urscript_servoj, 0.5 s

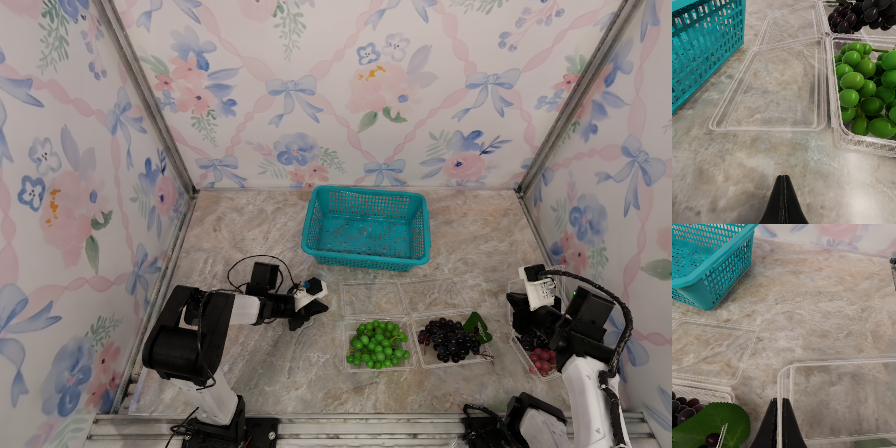R joints -28 47 27 -23 -33 -28, 263 -343 134, 80 19 -57, 25 -97 2, 2. L joints -10 97 34 7 54 50, 282 112 39, 16 -86 -48, -98 -19 1, 0. Camera -122 78 888, 63 0 -78, 0 -100 0
servoj([-0.4903, 0.8168, 0.4712, -0.3955, -0.5798, -0.4932]) # right
rq_move(248) # right
servoj([-0.1784, 1.6950, 0.5936, 0.1274, 0.9447, 0.8751]) # left
rq_move(255) # left

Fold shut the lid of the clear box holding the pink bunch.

servoj([-0.7446, 0.6735, 0.2185, 0.0325, -1.0455, -0.3555]) # right
rq_move(255) # right
